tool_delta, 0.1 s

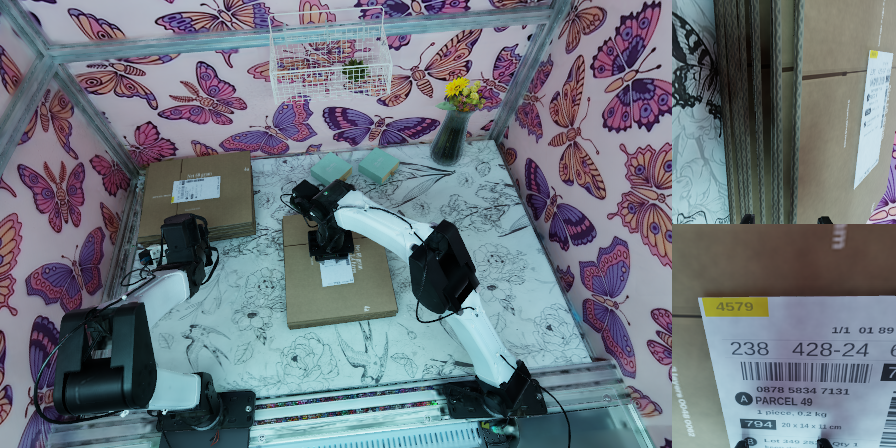R -36 808 403, -7 100 -3, 99 8 12, 32. L -372 780 456, -30 62 72, -11 -78 62, 30. Camera 876, -2 85 53, 100 3 0

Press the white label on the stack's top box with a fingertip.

R502499513501501500499 L500500500500500500501
